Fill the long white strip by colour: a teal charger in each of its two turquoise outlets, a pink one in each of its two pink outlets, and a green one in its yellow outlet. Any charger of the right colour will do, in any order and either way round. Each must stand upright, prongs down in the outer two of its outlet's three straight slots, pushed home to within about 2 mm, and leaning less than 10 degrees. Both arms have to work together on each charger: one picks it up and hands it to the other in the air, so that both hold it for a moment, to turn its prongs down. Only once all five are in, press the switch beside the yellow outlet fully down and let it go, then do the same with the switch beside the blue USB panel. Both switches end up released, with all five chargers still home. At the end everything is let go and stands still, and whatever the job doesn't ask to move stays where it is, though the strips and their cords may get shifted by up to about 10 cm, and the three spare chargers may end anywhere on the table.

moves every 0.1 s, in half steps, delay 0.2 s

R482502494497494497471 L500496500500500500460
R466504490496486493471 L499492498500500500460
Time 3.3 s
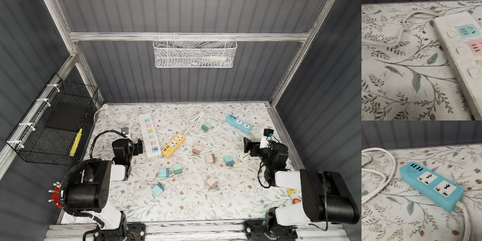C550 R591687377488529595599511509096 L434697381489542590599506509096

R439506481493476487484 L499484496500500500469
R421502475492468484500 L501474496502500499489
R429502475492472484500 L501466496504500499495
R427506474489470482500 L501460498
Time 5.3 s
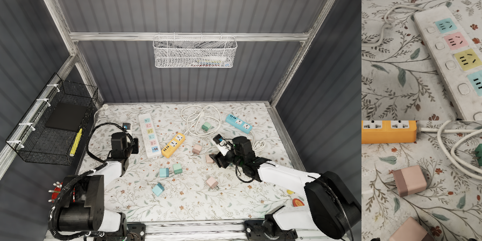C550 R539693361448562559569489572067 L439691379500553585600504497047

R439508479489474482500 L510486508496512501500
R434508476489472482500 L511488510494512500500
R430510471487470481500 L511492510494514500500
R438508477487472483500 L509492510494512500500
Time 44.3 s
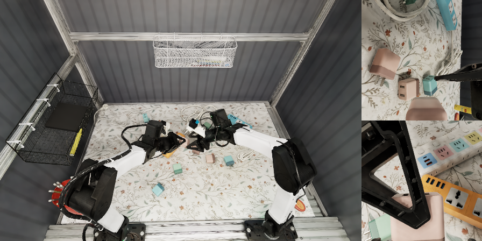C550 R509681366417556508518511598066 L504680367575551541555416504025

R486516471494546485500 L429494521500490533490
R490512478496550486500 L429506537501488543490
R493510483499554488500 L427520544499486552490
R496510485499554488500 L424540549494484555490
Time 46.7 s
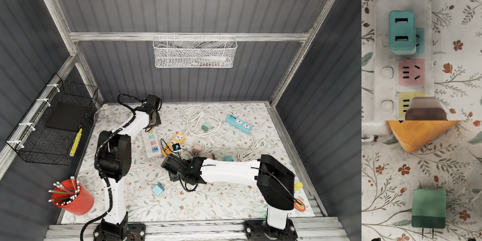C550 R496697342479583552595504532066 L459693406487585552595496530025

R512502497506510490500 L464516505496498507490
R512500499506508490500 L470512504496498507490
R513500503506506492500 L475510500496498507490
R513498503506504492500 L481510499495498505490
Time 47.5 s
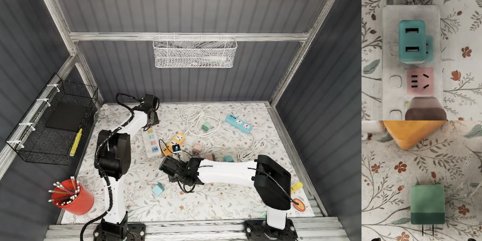C550 R496698341484583553596502527066 L456694407486584552595497530025

R504500501 L484508496497498505490
L490506494
L497506495
L500506494
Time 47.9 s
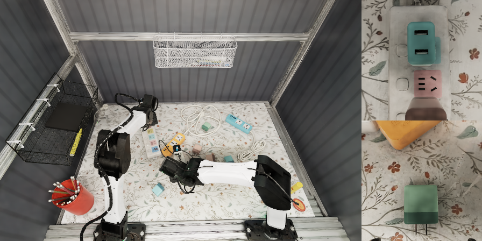C550 R498698341486583555597499526066 L454694408484584551595499531026

L500506494
L500506494
L500506494
L500506494
L500506494
L501504496
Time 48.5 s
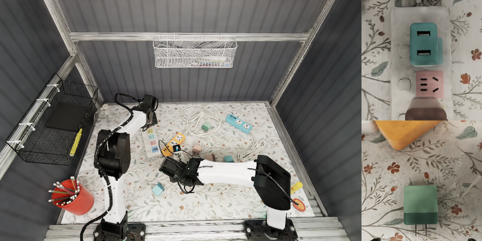C550 R498698341487582555597498526066 L454694408483584551595500531026

hold
hold
hold
R496518509 L502490516506500498490
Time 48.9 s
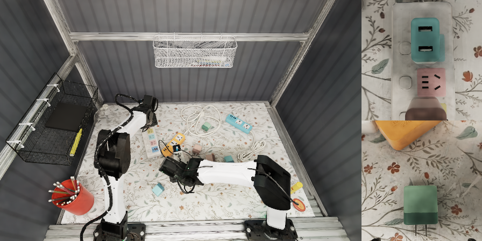C550 R498698341487582555597499526066 L453695407483585550595501531026

R495536520 L500480533510500497490
R493552527500498500500 L500484539510500497490
R493556529 L497486542510500497490
R494550524 L493490537510500497490
R496544518499494502500 L494490531508500498490
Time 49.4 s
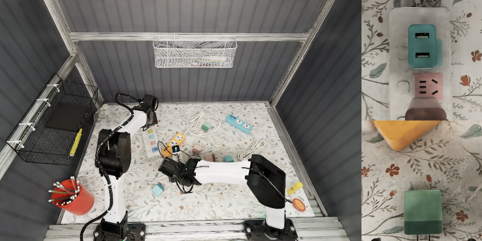C550 R497703344487582555597498525066 L454695409483584551595500531026

R500540508498494501500 L496490530508500498490
R501536504498494501500 L498490530508502498490
R502534501 L499492527508502498490
R504534501 L496494526508502498490
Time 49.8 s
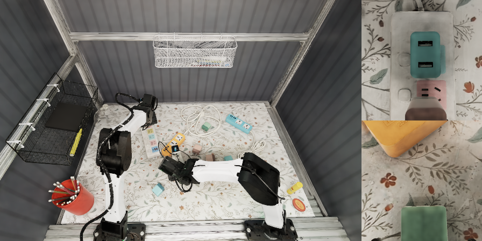C550 R495708347486582556597499525066 L453697410482584551595501532026

R506534500 L497494528508500498490
R506534500 L497494528508500498490
R506532500 L499494527507500496490
R508526498 L498488525507500496490
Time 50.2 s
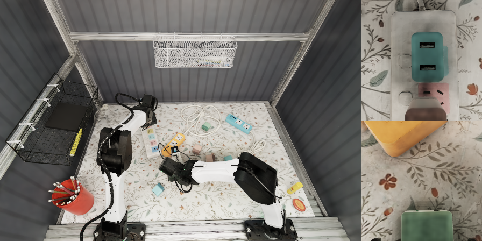C550 R495711347486581556597499526066 L452698411482585550595502531026

R510520497 L500486525509500496490
R510516497 L500486523507502496490
R509516496 L502486522507502496490
R511516495 L502486522507502496490
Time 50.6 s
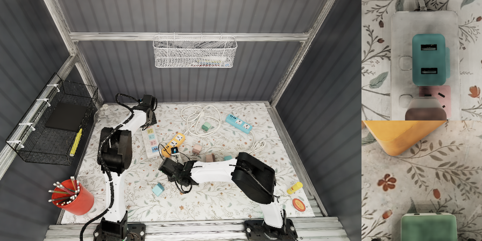C550 R494713348485581556597499526066 L451699411482585550595502532026

R509514496 L504486522507502496490
R505508497 L503488518507500496490
L503490512506500498490
L502494508
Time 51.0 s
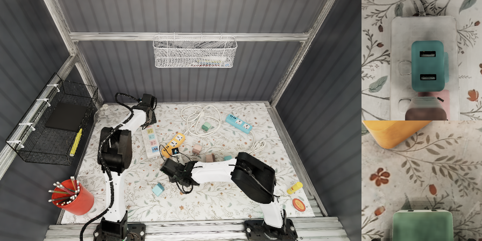C550 R496715347486582555596499527066 L451698413483584551595501531026

L501496504
hold
hold
hold
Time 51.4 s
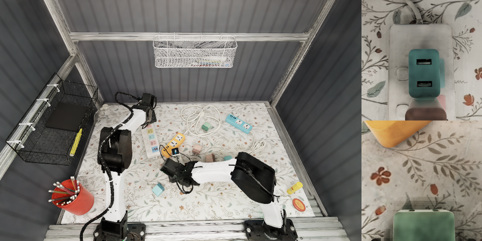C550 R496715347485582555596499528066 L452697414483583553595500531026

hold
R500498500500500500460 L499510498498500501490
R500498500500500500460 L499520498496500501490
R500498500500500500460 L499528498494500502490
R500500500500500500462 L501534496492500502490
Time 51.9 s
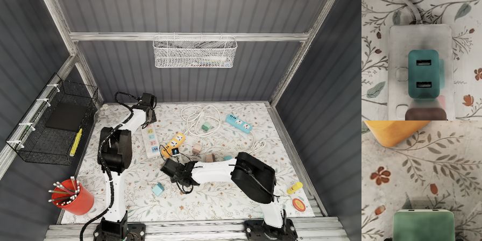C550 R496715347485582555596499528044 L452697414483583553595499531026

R501498502500500500462 L502548483485502500490
R501500502500500500462 L504556476483502498490
L503552472481502499490
L505566464477502498490
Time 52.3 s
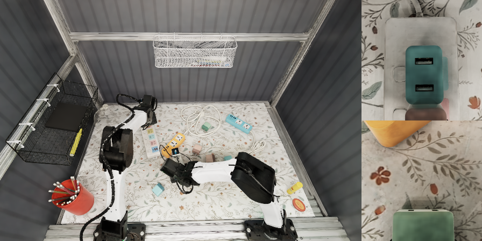C550 R496715347485582555596499528040 L452702414483584551595501531026

L503576458473502499490
L504584453470502498490
L503592450468504498490
L504596445467504499490
L504602443464504497490
L505606441464504497490
L504612437462504498490
L505616434460504498490
L505616434460504496490
L505616434460504496490
L505608434462504498490
L505608434462504498490
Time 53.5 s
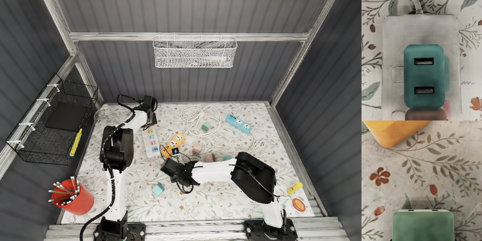C550 R496715347485582555596499528040 L452703414483585550595501531026

L505608434462504498490
L505608434462504498490
L505608434462504498490
L505608434462504498490
L505608434462504498490
L504576451472502497490
L502546470483502498490
L502522485492500500490
L500498500500500500490
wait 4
R500484500 L502500499498500499521
R500466500 L502500499498500499521
R501440502501498502490 L502500499498500499519
R501412504503494503490 L500506492
R499402511507484511490 L499498482
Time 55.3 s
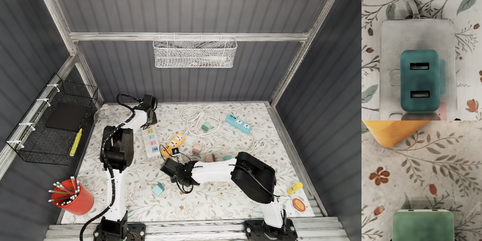C550 R496715347486583554596498528040 L452702416484585551595500531045

R493398520511476518490 L502486477
R496418524512466522490 L509462463
R500444523512460522490 L516440452499502498500
R495456522512454524490 L527424437503504489500
